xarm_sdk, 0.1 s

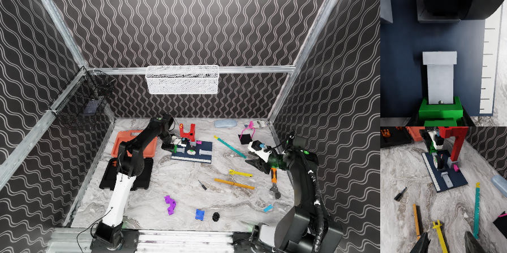R 299 -286 224, 47 68 -57, 87 -47 16, 41. L 469 94 28, -3 -28 -96, -99 11 -1, 38. Camera -82 -44 870, 66 4 -75, 3 -100 -3
right.set_servo_cartesian([298.7, -286.2, 224.3, 164.6, -54.0, 73.8])
right.set_gripper_position(373)
left.set_servo_cartesian([469.1, 93.8, 28.1, -179.7, -16.4, -96.6])
left.set_gripper_position(340)

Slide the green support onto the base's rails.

right.set_servo_cartesian([298.7, -286.2, 224.4, 164.7, -54.0, 73.8])
right.set_gripper_position(366)
left.set_servo_cartesian([470.2, 96.0, 30.2, -179.7, -16.2, -96.5])
left.set_gripper_position(612)
